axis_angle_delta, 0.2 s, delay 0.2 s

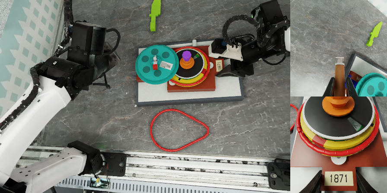R 318 -85 50, -3 71 -71, 100 3 -1, 50. L 307 255 156, 61 12 -79, 49 -83 25, 15. Camera -1 3 712, 31 21 -93, 7 -98 -20

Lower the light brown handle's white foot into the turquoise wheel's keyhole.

right position: 0.0 0.0 0.0; rotation: 0.01 0.73 -0.68 0.1; gripper: 0.9
left position: -1.6 -4.6 2.5; rotation: -0.67 0.72 0.15 21.9; gripper: 0.0
